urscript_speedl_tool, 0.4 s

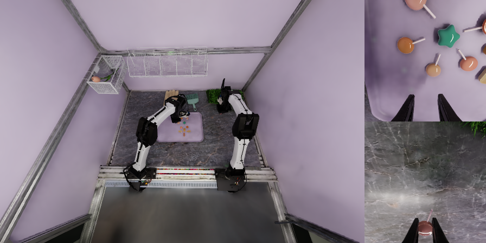R 302 793 463, 0 100 3, 99 0 12, 20. L -77 800 398, -7 100 4, 25 6 -97, 31. Camera 850, -2 90 44, 100 3 0

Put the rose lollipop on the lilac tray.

speedl(in_tool([0.015, -0.122, -0.002, 0.02, 0.00, -0.70]), a=5) # right
rq_move(214) # right
speedl(in_tool([-0.092, -0.027, -0.020, -0.03, 0.01, -0.01]), a=5) # left
rq_move(172) # left
